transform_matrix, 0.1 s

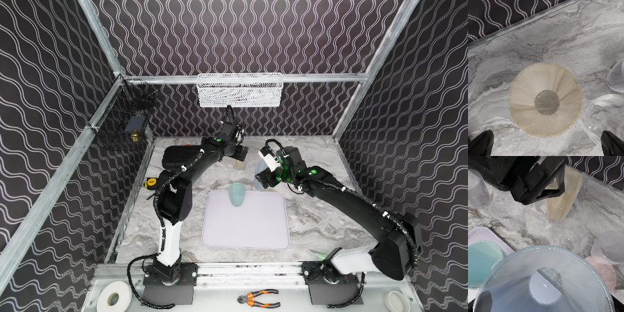R 334 -68 222, 59 44 -68, 61 -79 2, 83. L 492 49 174, 58 -29 -76, -45 -89 -1, 93. Camera -123 58 881, 63 0 -77, -1 -100 -1
right matrix: 0.531 0.611 0.588 0.334 0.426 -0.792 0.438 -0.068 0.733 0.018 -0.680 0.222; gripper: 0.083
left matrix: 0.675 -0.453 0.582 0.492 -0.347 -0.891 -0.292 0.049 0.651 -0.005 -0.759 0.174; gripper: 0.093

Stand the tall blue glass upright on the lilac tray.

right matrix: 0.521 0.615 0.592 0.320 0.415 -0.788 0.454 -0.060 0.746 0.010 -0.666 0.213; gripper: 0.079
left matrix: 0.678 -0.450 0.581 0.492 -0.346 -0.893 -0.288 0.049 0.649 -0.006 -0.761 0.174; gripper: 0.094
